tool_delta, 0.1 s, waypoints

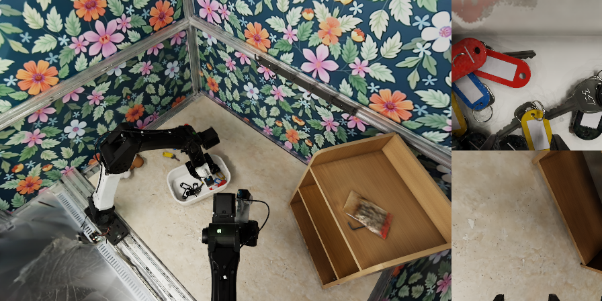R 80 796 242, 50 82 30, 86 -43 -27, 33. L -87 971 520, 19 97 -17, -89 9 -46, 35. Camera 1010, 0 83 56, 100 0 0

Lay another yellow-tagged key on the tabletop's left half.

R500500500501499500501 L498508511497500499501
